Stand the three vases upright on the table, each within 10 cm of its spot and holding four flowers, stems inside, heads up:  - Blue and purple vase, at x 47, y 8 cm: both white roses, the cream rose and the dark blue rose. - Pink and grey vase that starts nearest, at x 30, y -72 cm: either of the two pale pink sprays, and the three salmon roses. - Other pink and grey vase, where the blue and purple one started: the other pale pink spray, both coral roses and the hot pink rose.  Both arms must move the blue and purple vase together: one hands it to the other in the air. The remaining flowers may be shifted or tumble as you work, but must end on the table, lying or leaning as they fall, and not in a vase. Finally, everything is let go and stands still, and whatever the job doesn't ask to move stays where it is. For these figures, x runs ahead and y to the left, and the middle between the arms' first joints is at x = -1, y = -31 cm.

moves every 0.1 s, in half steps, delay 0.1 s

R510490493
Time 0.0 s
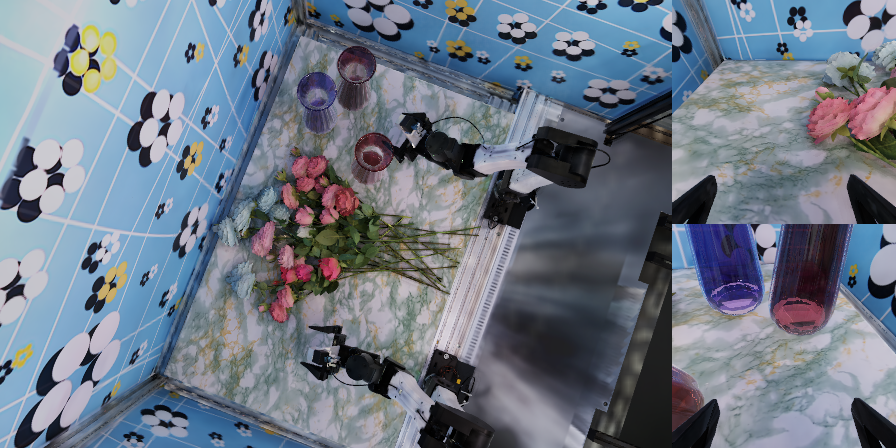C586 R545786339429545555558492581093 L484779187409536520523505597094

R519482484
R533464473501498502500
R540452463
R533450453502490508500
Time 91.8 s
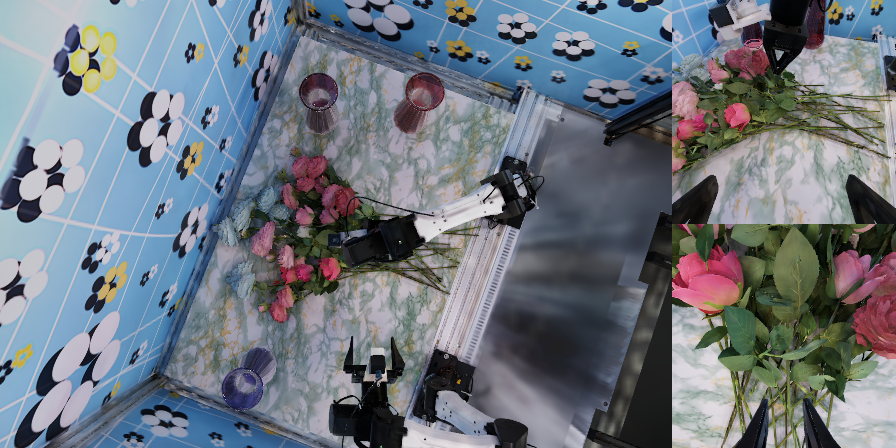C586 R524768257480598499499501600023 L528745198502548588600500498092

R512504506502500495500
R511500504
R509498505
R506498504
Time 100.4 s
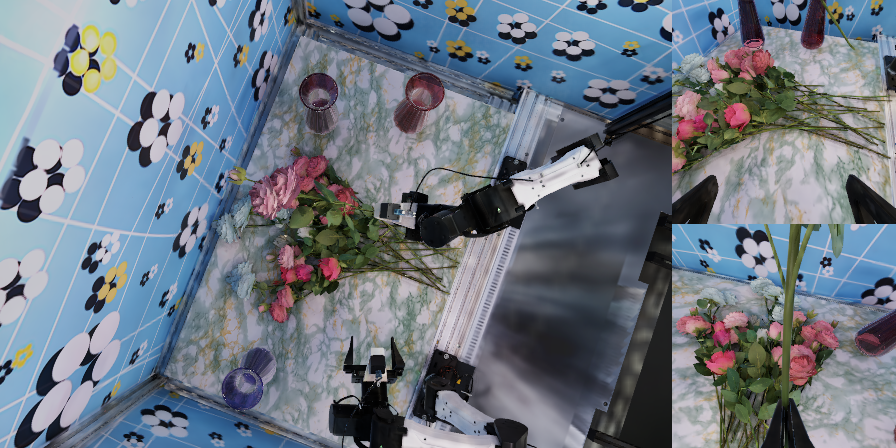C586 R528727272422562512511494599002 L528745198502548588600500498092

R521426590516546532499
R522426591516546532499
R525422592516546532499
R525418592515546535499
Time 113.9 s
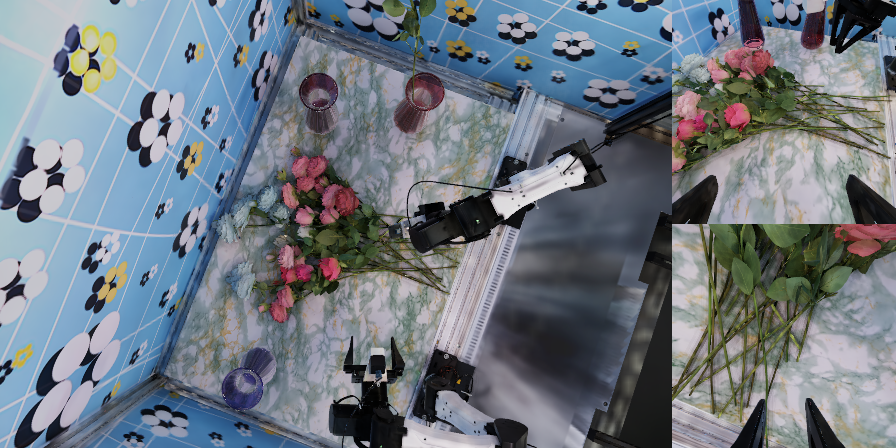C586 R556762266475597499480495598027 L528745198502548588600500498092

R494504465495482494500
R490502474496486500500
R487506477495488504500
R484508481496490506500
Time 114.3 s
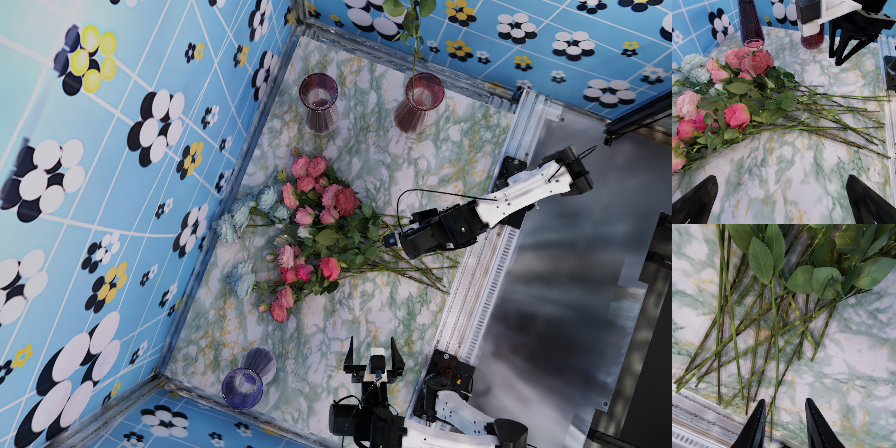C586 R556766262483599497474499597027 L528745198502548588600500498092

R485506483496492506500
R486504485499492507500
R484504486499492507500
R487506486499492507500
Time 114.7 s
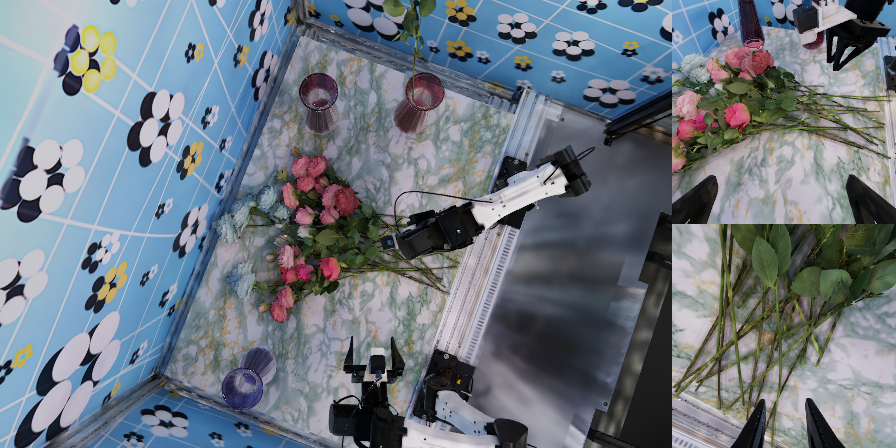C586 R555769261484599496474500596027 L528745198502548588600500498092

R487508486499492507500
R487508486499492507500
R486502489499492507500
R488496488499492507500
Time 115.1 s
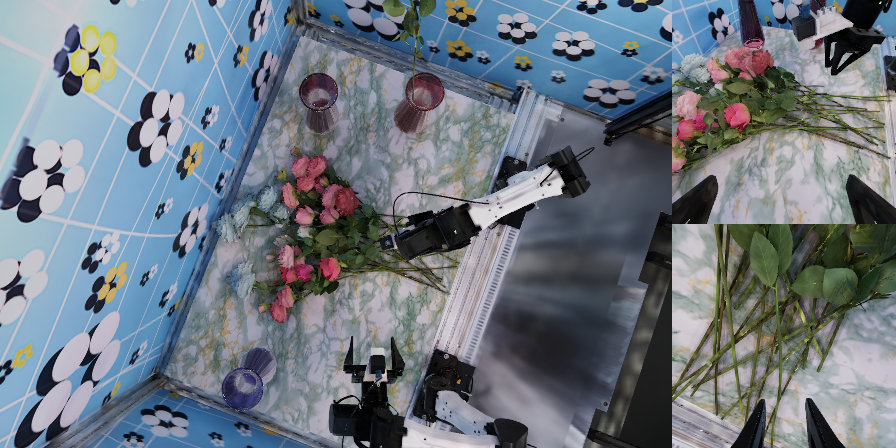C586 R555771261484599496473500596027 L528745198502548588600500498092

R488490488499494507500
R488490490499494507500
R490490489499494507500
R490490489499494507500
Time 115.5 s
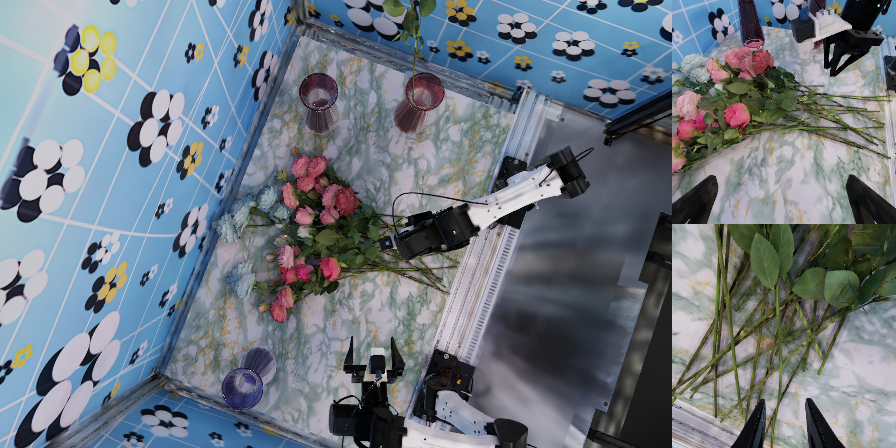C586 R555772261483599496473500596027 L528745198502548588600500498092

R491490491498494505500
R493490495500496504500
R494492496
R494492496
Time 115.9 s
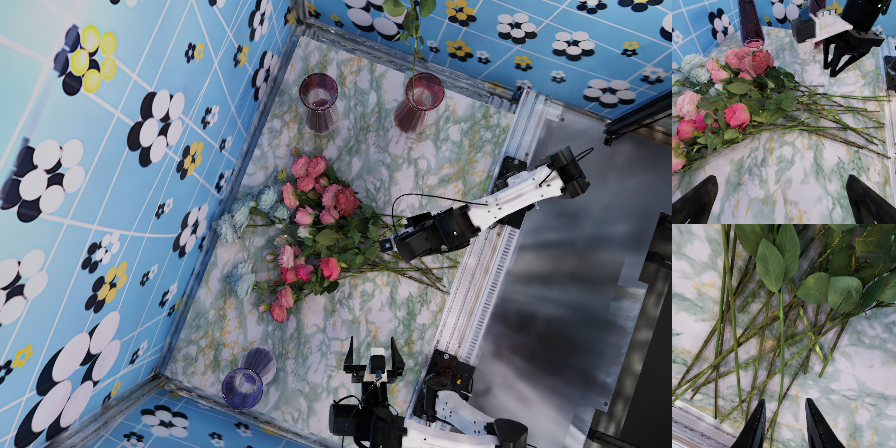C586 R554772260482598495471500596027 L528745198502548588600500498092

R494492496
R495492498
R497494499
hold
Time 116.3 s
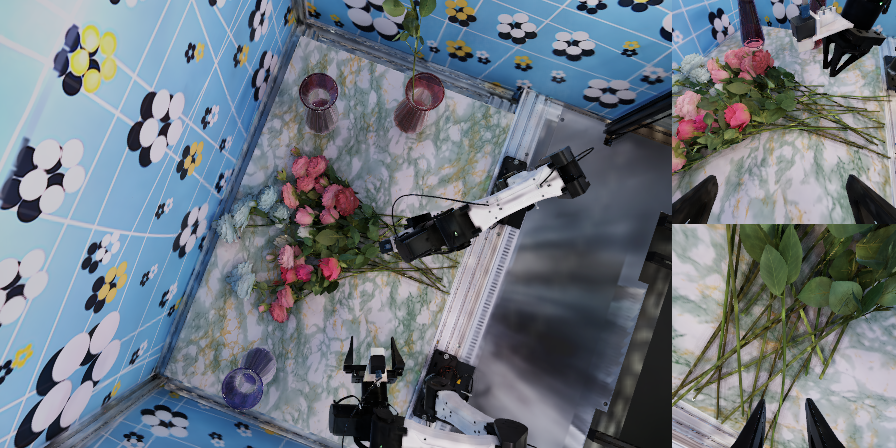C586 R554771259481598494470500595027 L528745198502548588600500498092

hold
hold
R497512499500500500489
R493526499500500500489
R488546497499500498494
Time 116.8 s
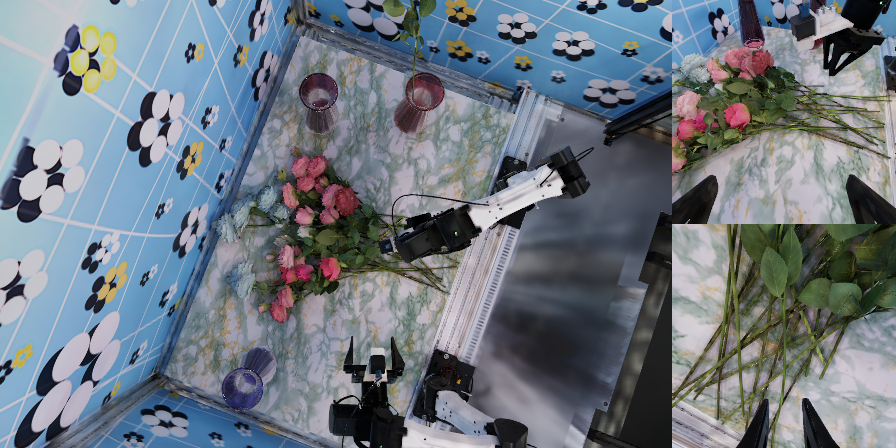C586 R553771259481598494470500595020 L528745198502548588600500498092

R486568498
R489578501502500495500
R488576499
R487564502
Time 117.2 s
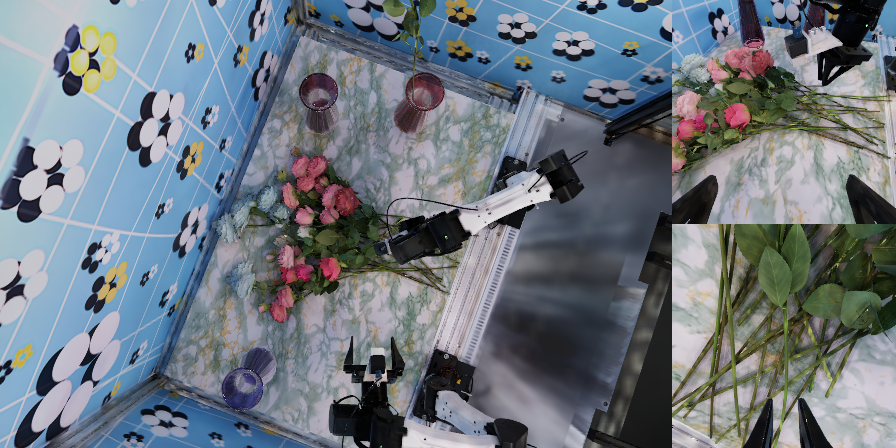C586 R551779258482598495470500595017 L528745198502548588600500498092

R487558502
R493542503
R494540505
R496536506
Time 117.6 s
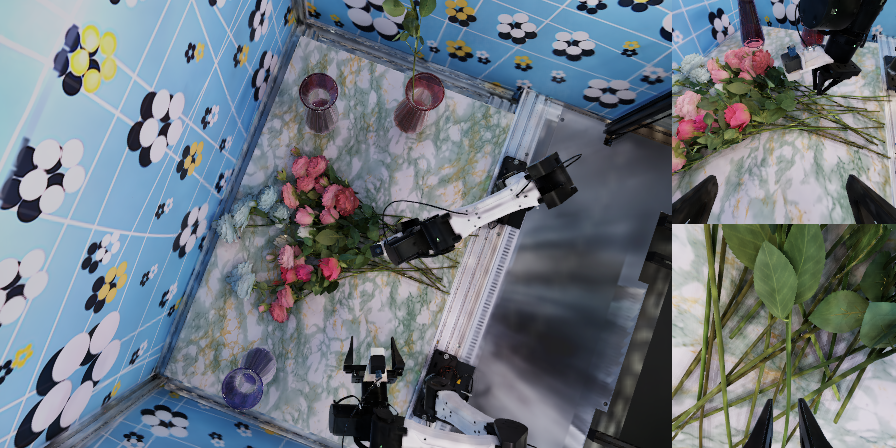C586 R549786257481598494469500595017 L528745198502548588600500498092

R500536509
R504536509
R504536509502502495500
R504536509
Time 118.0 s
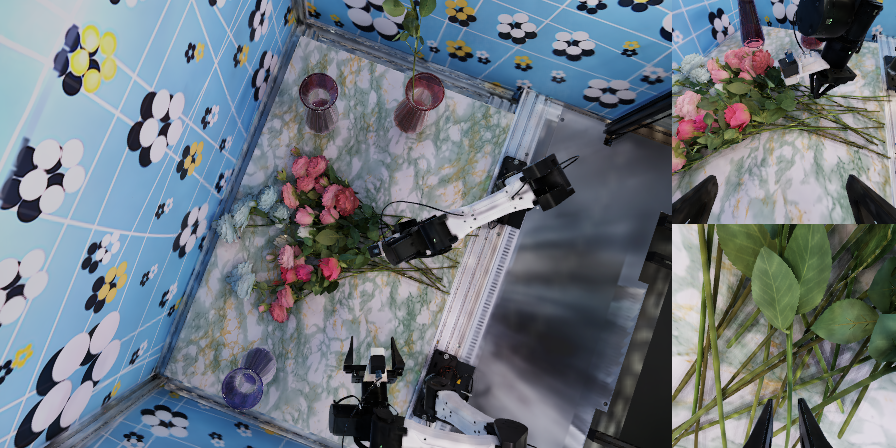C586 R548788257480598494469500595017 L528745198502548588600500498092

R505532511502502495500
R508532512502502495500
R508532512
R508530512
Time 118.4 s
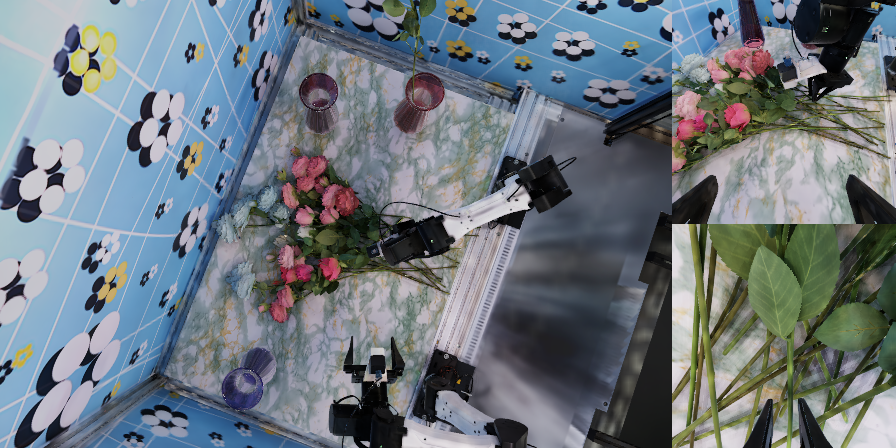C586 R547791256480598494469500595017 L528745198502548588600500498092

R510526511502502495500
R510520511
R511518513
R511520513502502495500
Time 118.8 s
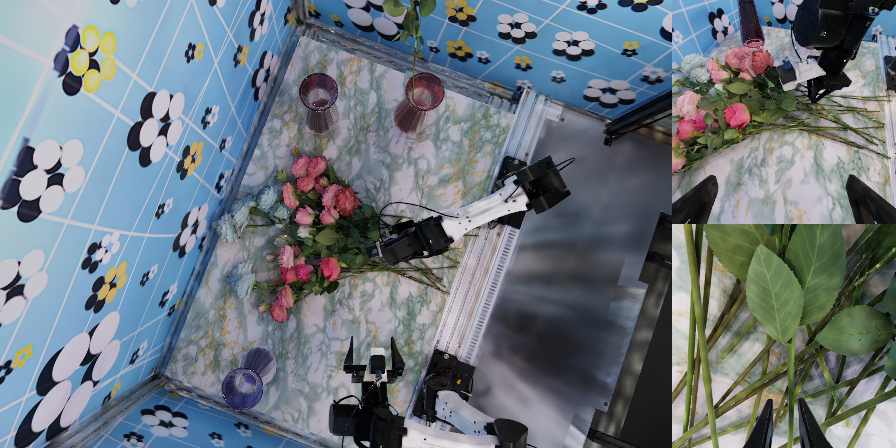C586 R547792256480598494469500595017 L528745198502548588600500498092

R511520513504500494500
R510516511502500495500
R507510505
R505504502
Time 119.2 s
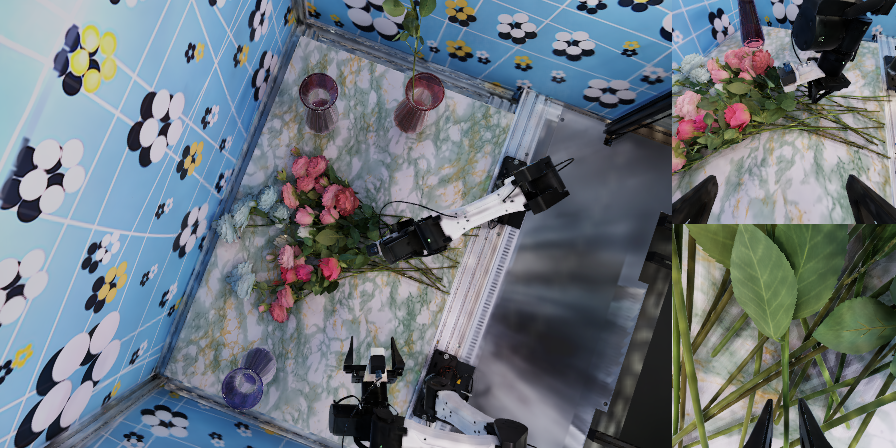C586 R548794258482598495470499595017 L528745198502548588600500498092

hold
hold
hold
R499498498500500500483
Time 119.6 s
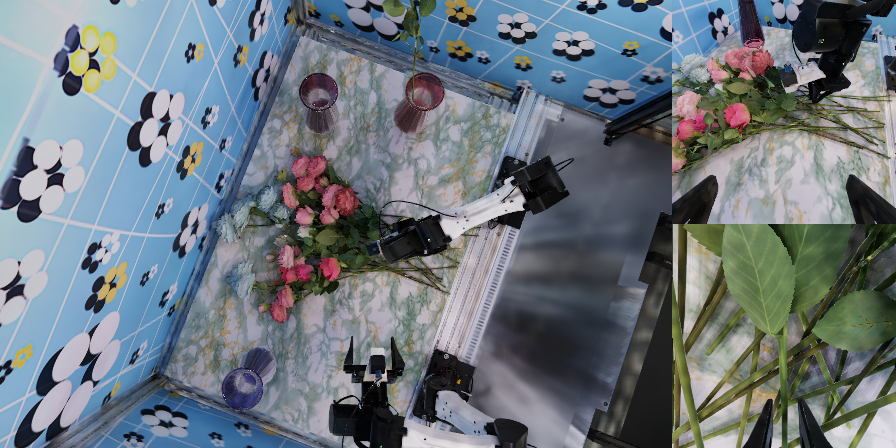C586 R548794258482598495470499595017 L528745198502548588600500498092

R499498498500500500483
R497498499500500500495
hold
hold
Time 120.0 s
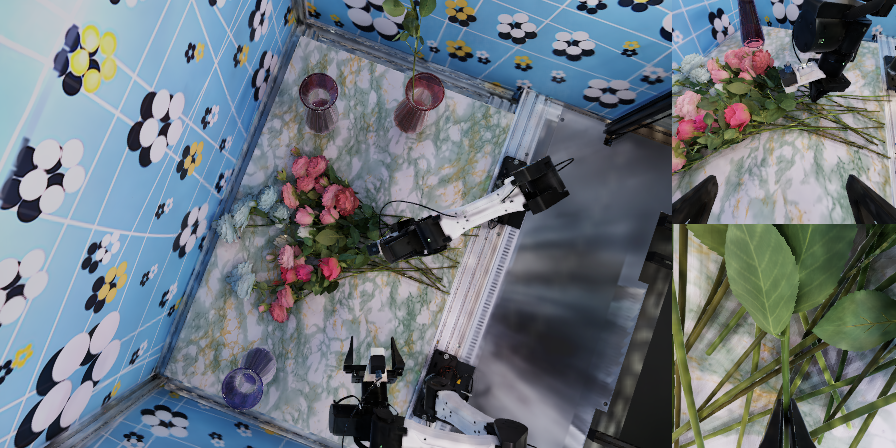C586 R548794258482598495470499595003 L528745198502548588600500498092

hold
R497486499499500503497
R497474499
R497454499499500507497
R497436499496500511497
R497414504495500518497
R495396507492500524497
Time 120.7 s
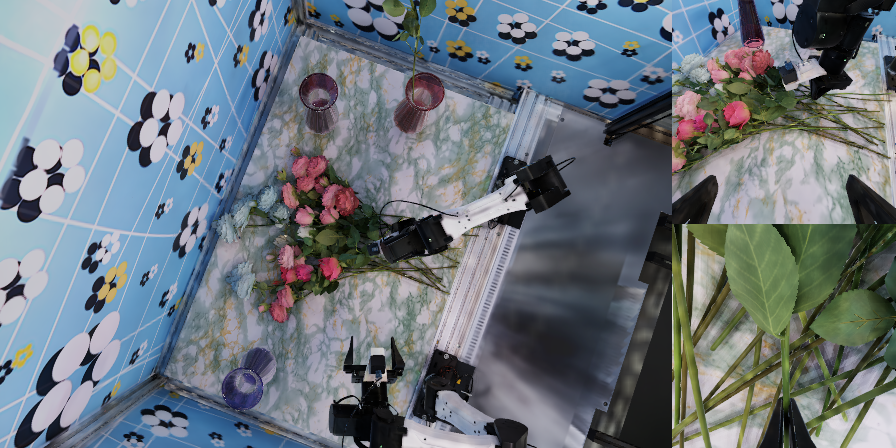C586 R549791258482598495470500595003 L528745198502548588600500498092

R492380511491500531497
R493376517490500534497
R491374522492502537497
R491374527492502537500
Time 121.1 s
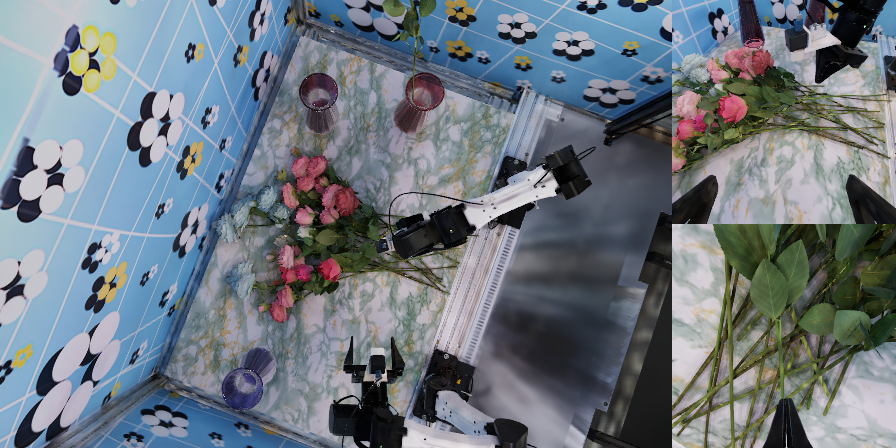C586 R548776259469595489469501595000 L528745198502548588600500498092

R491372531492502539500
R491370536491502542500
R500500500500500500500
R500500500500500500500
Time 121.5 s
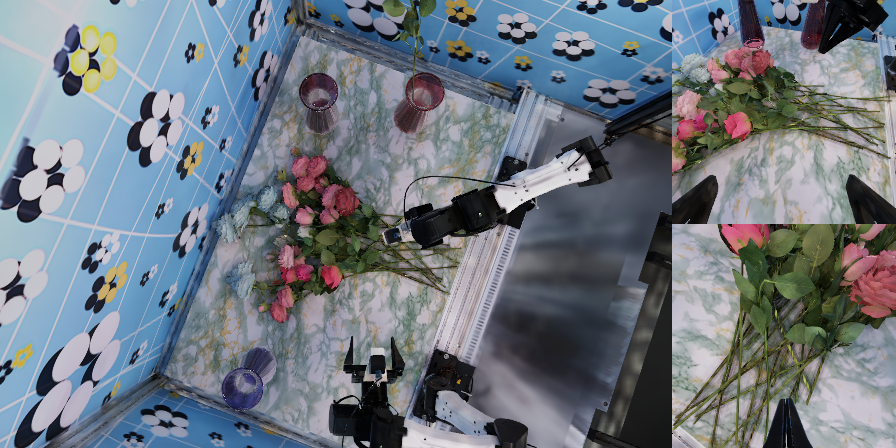C586 R547759263454587484470501595000 L528745198502548588600500498092

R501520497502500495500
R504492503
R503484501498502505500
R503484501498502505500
